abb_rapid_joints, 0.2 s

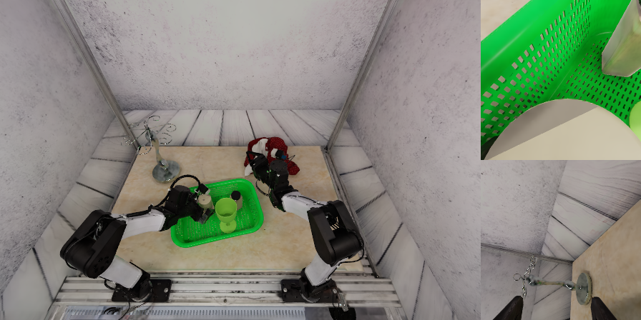R joints 22 94 50 40 -12 74, 452 -98 239, 84 53 -7, 8 -25 -96, 61. L joints -26 88 34 11 13 11, 326 107 60, 55 -51 -66, -68 -73 0, 95. Camera -139 -59 888, 67 1 -75, 0 -100 -1
T_ROB_R: MoveAbsJ [21.8,94.2,49.8,39.6,-12.1,74.4], vmax, fine, tool0;
T_ROB_R: g_MoveTo 60.9;
T_ROB_L: MoveAbsJ [-25.9,88.3,34.0,11.4,13.1,10.7], vmax, fine, tool0;
T_ROB_L: g_MoveTo 94.5;

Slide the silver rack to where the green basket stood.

T_ROB_R: g_MoveTo 60.4;
T_ROB_L: MoveAbsJ [-24.5,78.8,34.5,0.2,14.6,12.2], vmax, fine, tool0;
T_ROB_L: g_MoveTo 95.3;
